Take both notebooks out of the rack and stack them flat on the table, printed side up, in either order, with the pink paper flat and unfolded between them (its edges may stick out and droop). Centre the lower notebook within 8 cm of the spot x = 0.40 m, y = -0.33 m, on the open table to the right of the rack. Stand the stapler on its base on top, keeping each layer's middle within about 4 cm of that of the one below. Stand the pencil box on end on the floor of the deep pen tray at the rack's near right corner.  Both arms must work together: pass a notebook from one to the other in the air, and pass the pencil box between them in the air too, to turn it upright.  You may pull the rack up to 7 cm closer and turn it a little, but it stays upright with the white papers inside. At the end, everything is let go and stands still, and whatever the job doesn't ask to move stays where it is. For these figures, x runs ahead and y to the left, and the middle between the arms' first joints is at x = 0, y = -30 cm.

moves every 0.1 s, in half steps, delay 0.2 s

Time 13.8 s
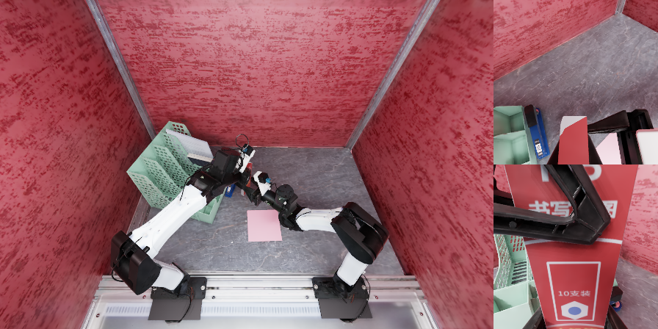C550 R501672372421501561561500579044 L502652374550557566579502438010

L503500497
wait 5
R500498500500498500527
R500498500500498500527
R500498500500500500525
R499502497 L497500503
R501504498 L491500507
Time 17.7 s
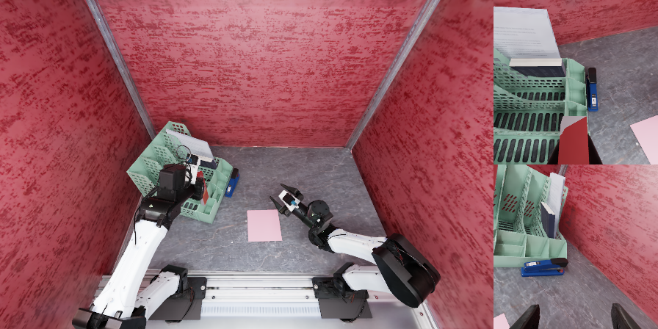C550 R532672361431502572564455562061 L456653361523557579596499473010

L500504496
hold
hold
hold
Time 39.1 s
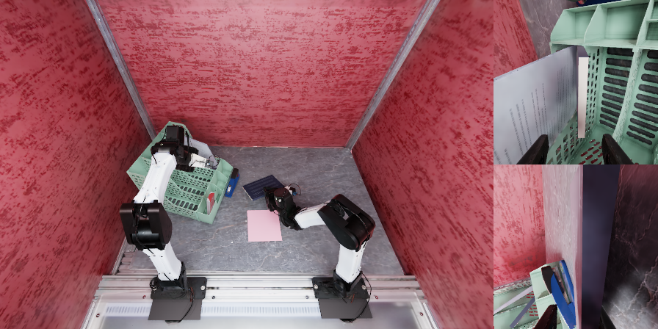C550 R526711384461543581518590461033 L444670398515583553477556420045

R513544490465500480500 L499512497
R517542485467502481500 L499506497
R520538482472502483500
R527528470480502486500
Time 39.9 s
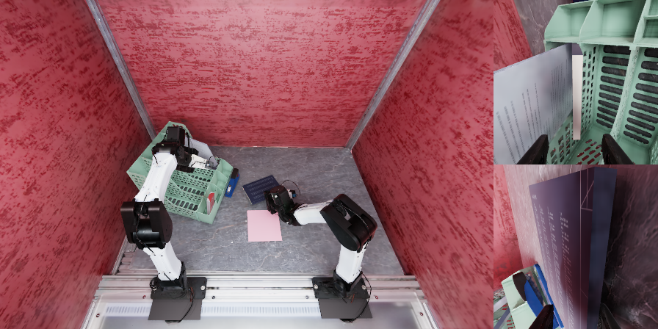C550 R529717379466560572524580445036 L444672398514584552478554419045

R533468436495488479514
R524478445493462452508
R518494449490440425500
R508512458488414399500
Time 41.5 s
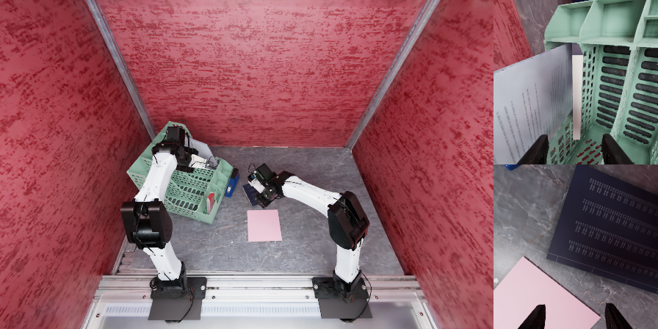C550 R520706370485596522557491582050 L444672398514584552478554419045

R530536445464398460500
R534526447469434469500
R531520454474460477500
R529518460479476483500
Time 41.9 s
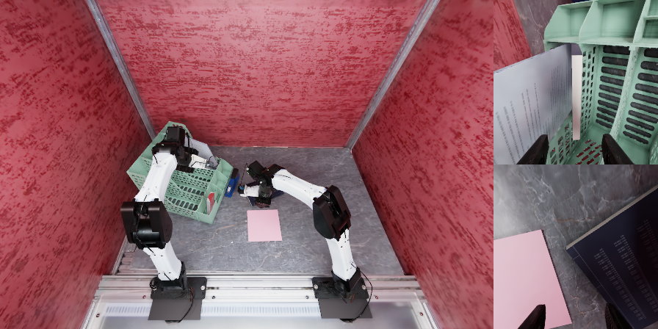C550 R518710369493599508508492599050 L444672398514584552478554419045

R527518463480486486500
R524516466482490486500
R524516466482492486500
R520514469483494489500
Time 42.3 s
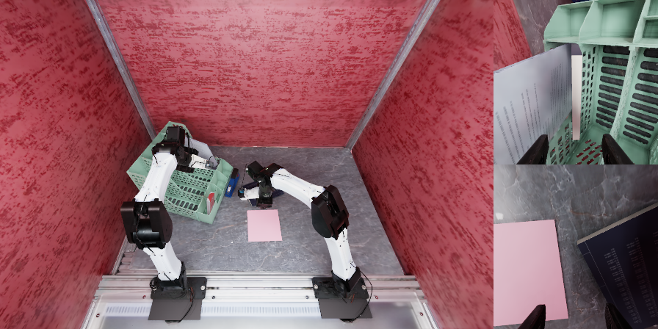C550 R519710367495600506500494600050 L444672398514584552478554419045

R516510474487496490500
R512504481491498495500
R506500490
R501500496
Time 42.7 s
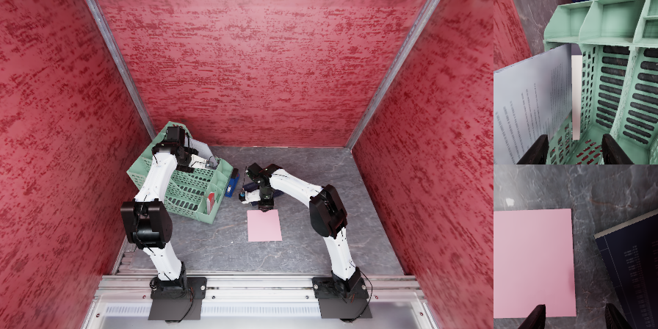C550 R522712364500600500498500600050 L444672398514584552478554419045

hold
hold
hold
R497510501 L501506503503502499500
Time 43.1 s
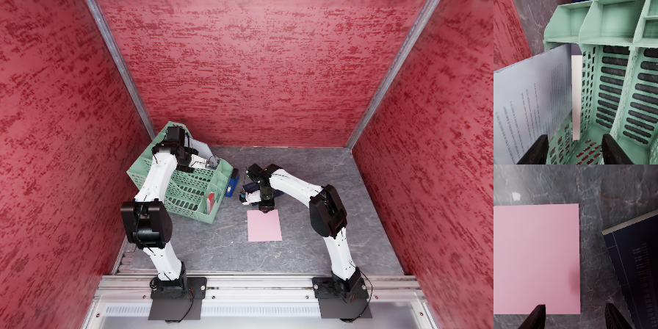C550 R522712364500600498497502600050 L444672398514585552478553418045

R496520500 L503512508
R491540501500498500500 L505526515505502498500
R490560498500496500500 L508532524509502499500
R494568498 L509538531509502499500
R496564499 L512536537510502497500
R496546505 L513530539510502497500
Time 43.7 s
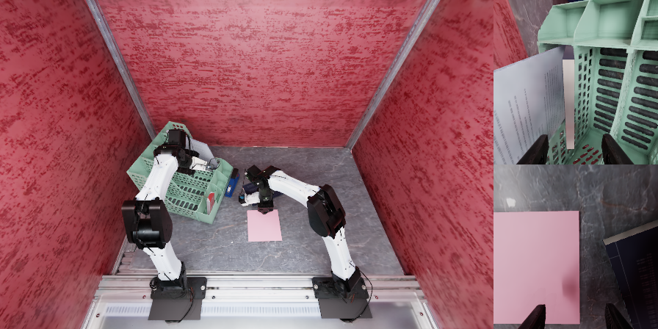C550 R521718363501600498496502600050 L444678399514585551478553418045

R495534507 L512528537509500499500
R496524505 L511520532509500499500
R499518502 L509516527507500498500
R499516502 L505508519506500500500
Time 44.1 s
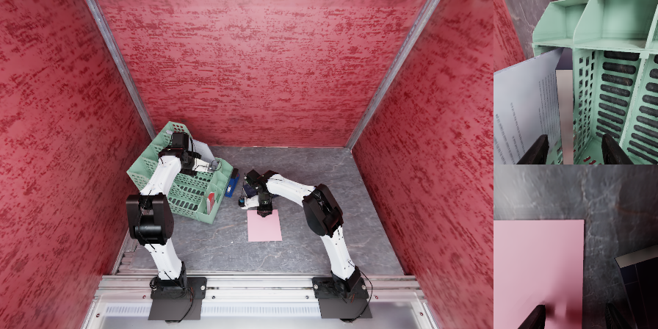C550 R521722363500600498496502600050 L445683403515584552477554419045

R499516502 L503502514
R500516500 L503500510
R500516500 L503500510
R500516500 L503500508
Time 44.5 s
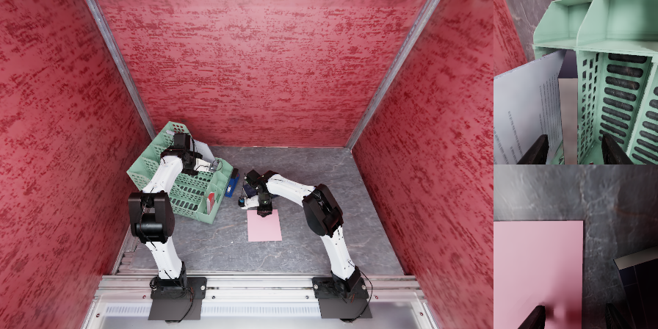C550 R521722363500600499496501600050 L446684404515583553477555420045

R503514499 L503500508
R503514499498500499460 L502502507503500499460
R501514498498500499460 L500502504502500501460
R501516509503500499468 L499504502500500500477
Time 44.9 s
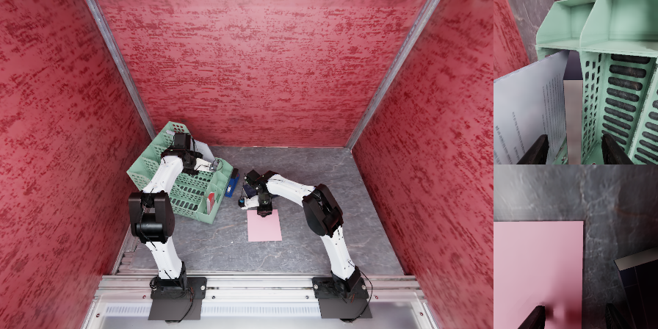C550 R521722362500600496495504600033 L446684405515582554477557421025

R505518498499500497488 L499502502500500500491
R506516496497500497493 L497502501500500500491
R507514494498500495493 L499502502500500500491
R508514495498500495493
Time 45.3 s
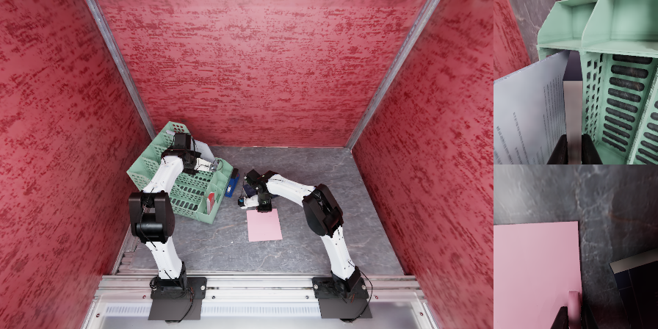C550 R520722364499600499495501600008 L446684405515582555477557421010

R508514495
R508514495
R508514495
R508514495
R508514495
R508514495
R508514495
R508514495
R509502499500498496493
R509488504
R509454514505494498493
R511422528511490500493
R511404554523482502493
R515394577535476505493
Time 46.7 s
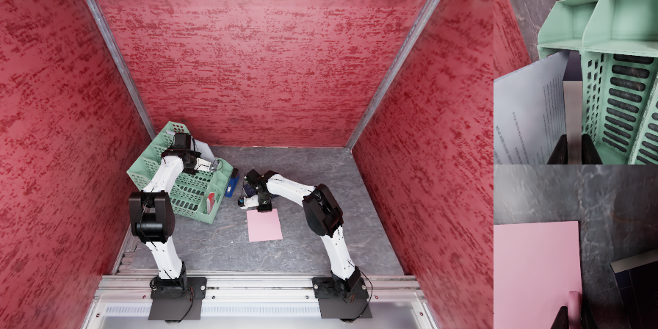C550 R519721364499600500492500600008 L446684406515582555477557421010

R525410608548466508493
R527418635560458512493
R512438651561460515493
R500456655557462513493
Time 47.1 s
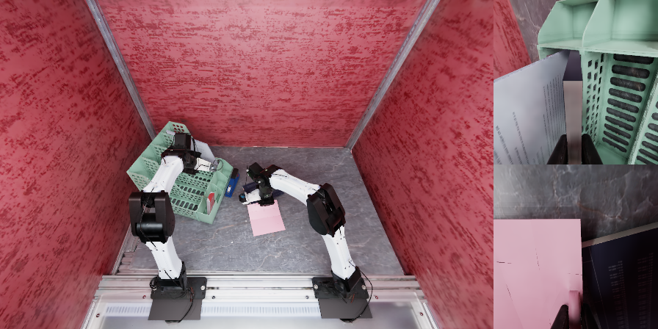C550 R521714375495599512478487597008 L446684406515582555477557421010

R478480646546472509493 L500494496
R463502640532482506493 L499488491
R458516625522490504493 L498468482
R466516605514496501493 L496450473
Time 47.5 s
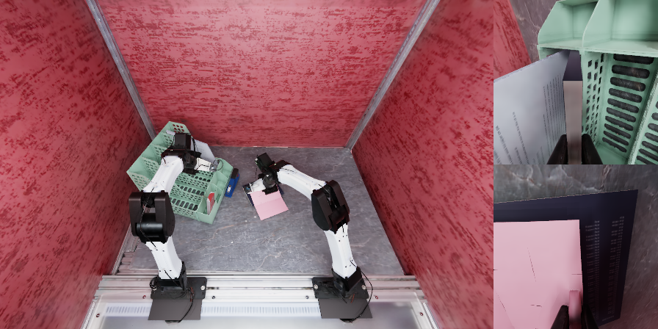C550 R520715395486595530465467588008 L446684406515582555477557421010

R484500575510500502493 L495424457
R494498554506502500493 L494400444503500499491
R510498525501502496523 L493372431510500497491
R514498514500504496523 L489350417512500496491
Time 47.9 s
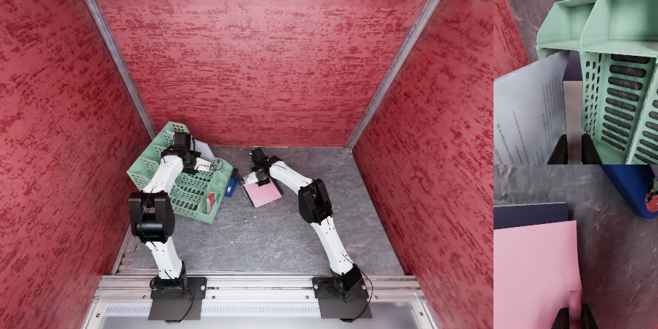C550 R513718408483592535463461585008 L446682404515583553477555420010

R516498508499504497518 L489340408520500493491
R520504499496504494500 L490342404524502492491
R522484493496504494500 L510360407529506492491
R524464488496504494500 L531384409531512493491
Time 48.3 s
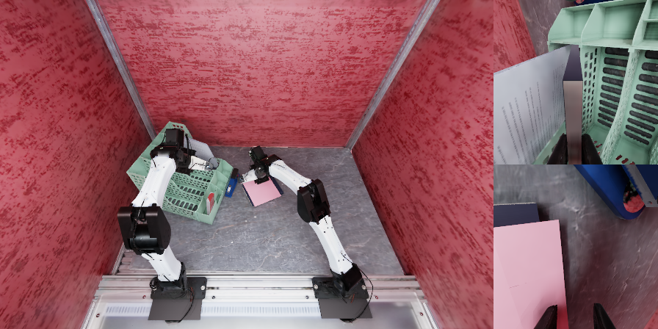C550 R512717410482591537463459583030 L443666393515581557479559422010

R531434471497506501531 L574424426519522495491
R534404457501508509531 L605448444509530499491
R543390418506512530517 L634462464501536503491
R538378401515516555500 L638468470498536506491
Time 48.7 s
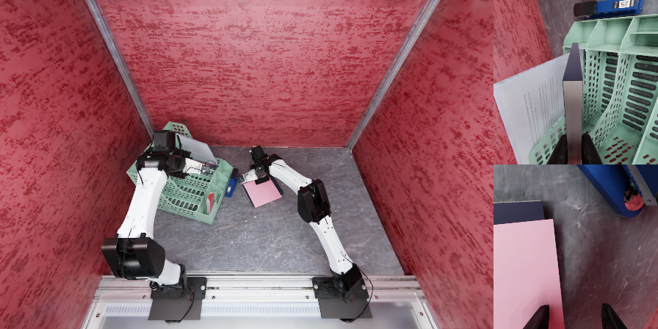C550 R515715406484593534463462585060 L451655382521576561475565428010

R527364397529524580500 L630464480497532507491
R507348417543528600500 L625466482497528507491
R495348425550530609500 L622468479497528507491
R492350426548530613500 L621470476495528507491
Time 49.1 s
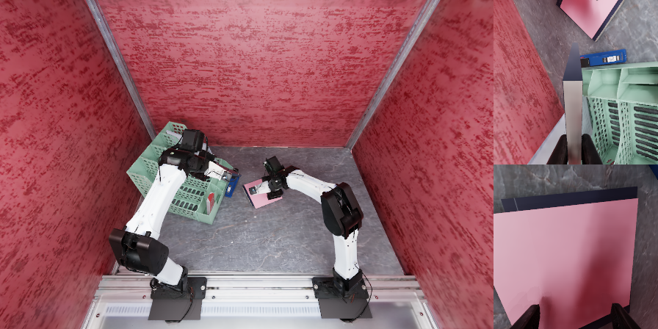C550 R528709381469589534479459589060 L476656378532581549456559432010

R490342443548530619500 L614470476495526507491
R489326457550532625500 L609468478495524507491
R486308480551532629500 L581470480498518506491
R488298491550532631500 L555470480499512504491
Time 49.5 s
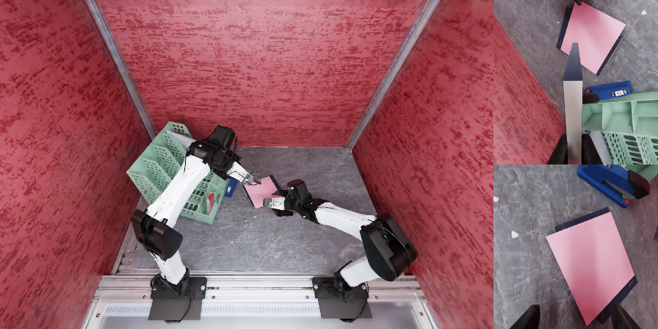C550 R532700363442562552516445582060 L498657376536585538442552438010

R487306506547526612500 L517470483
R492320505540520595500 L498466489
R496346509535514569500 L490464492507498498491
R501378509529512548500 L491464495508498497491
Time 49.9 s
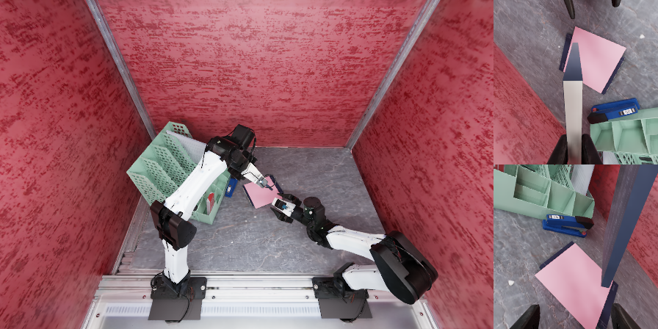C550 R532687360430525567551451571060 L507657374536588532436548440010

R504408506522508532500 L494462498510498495491
R505428504517506524500 L494462498510500495491
R506440502514506518500 L494462498510500495491
R507444503512506518500 L495464496508500495491
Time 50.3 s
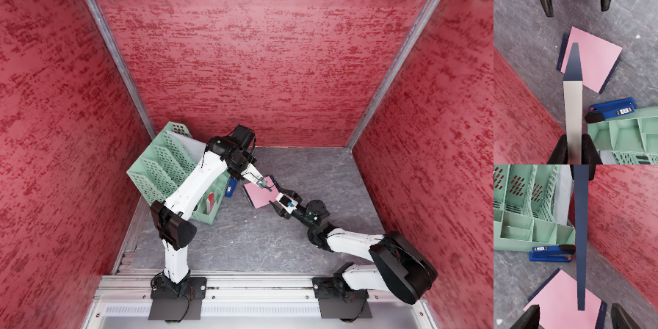C550 R531679361430511570559454566060 L506657373535588532436547439010

R506448502514504514500 L495470496508500497491
R504458501511504511500 L496478494
R502476501506502507500 L497486497
R500492500 L498496499
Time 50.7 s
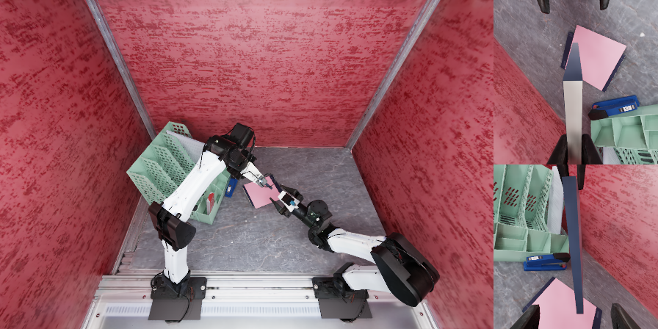C550 R532673361431503572563455563060 L506654373536586535437550441010

hold
L501506503
L501504503
L501504503
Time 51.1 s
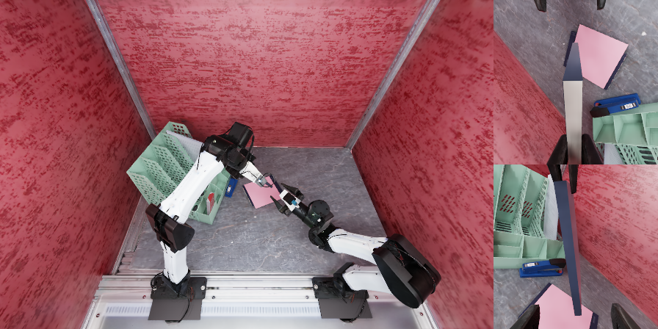C550 R532672361431501573565455562060 L506652373537586536437551442010

L502504501
L502504501
L502504501
L502504501
L502504501
L502504501
L502504501
L501504503
L499504502
L499504502
L502504501
L502504501
L501504503
L501504503
hold
R491500507503500497500
R483500515506498496500
R465498534509498493500
R451492550514498492500
R444482556517498496500
R449478553516500498500
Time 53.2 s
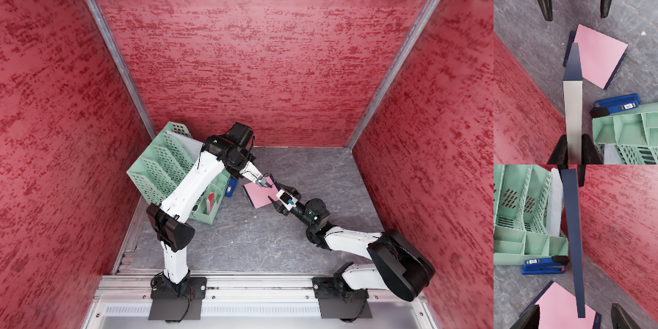C550 R528674365430505571561453564060 L506653373536586535437551441010

R464480542513502499500
R477480532511504500500
R488486521510504502500
R495490513508504501500
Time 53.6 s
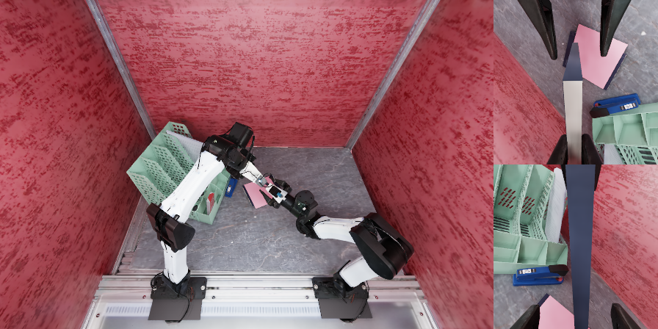C550 R520673371429503570560449562060 L506653373536586535437551441010

R498494510506502502500
R499490508506502502500
R499490508
R499490508
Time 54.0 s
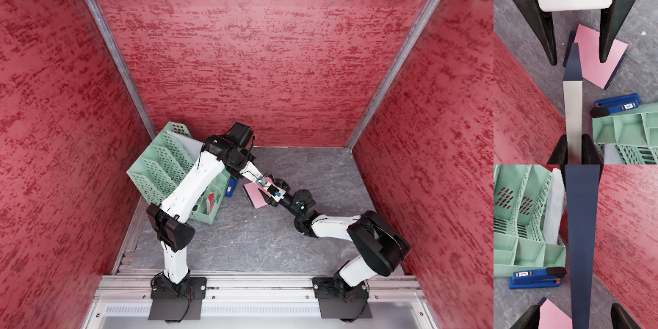C550 R520673372430503571560449561060 L506653373537586535437551441010

R499492508504502501460
R500494506504502501460
R500496504502502501460
R501500503500500500479
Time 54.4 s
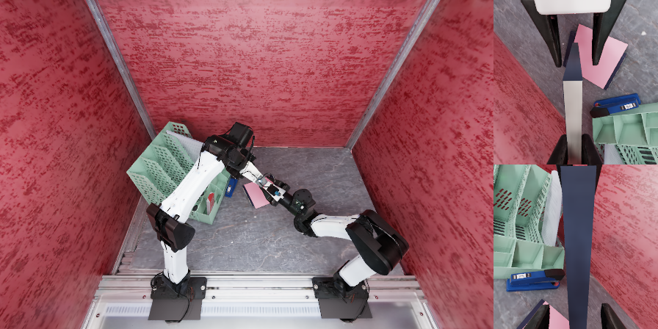C550 R520672373430501571561448560021 L506653373537586535437551441010

R502500501500500500491
R499504497499498497491
R499504497499498497491
R499504497
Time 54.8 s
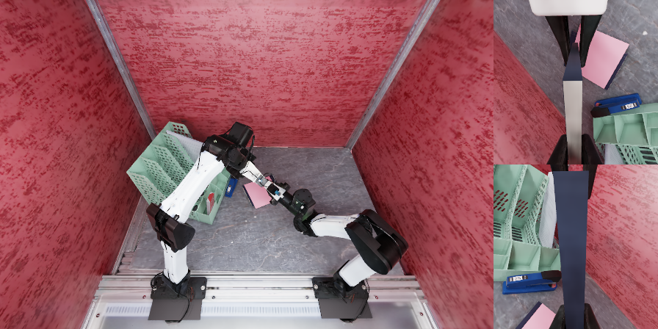C550 R520671373431500572562448559010 L506653373537586536437551441010

R499504497
R499504497
hold
hold
hold
hold
hold
R499504497
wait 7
